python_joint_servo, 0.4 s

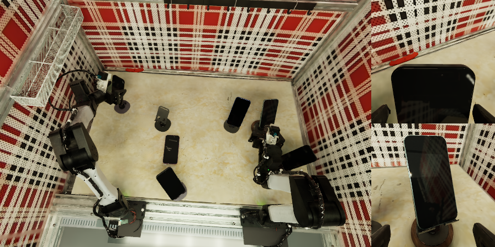R joints 5 90 14 65 17 0, 370 -320 110, 96 -21 -20, -20 -98 6, 94. L joints 24 119 82 2 46 27, 540 409 141, 80 -44 -40, -48 -88 1, 93. Camera 5 40 915, 42 2 -91, 6 -100 1
right.servo_j([0.092, 1.579, 0.239, 1.128, 0.298, 0.001])
right.gripper.move(0.094)
left.servo_j([0.412, 2.077, 1.427, 0.037, 0.806, 0.465])
left.gripper.move(0.093)

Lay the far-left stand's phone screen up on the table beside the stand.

left.servo_j([0.411, 2.080, 1.427, 0.040, 0.804, 0.459])
left.gripper.move(0.053)
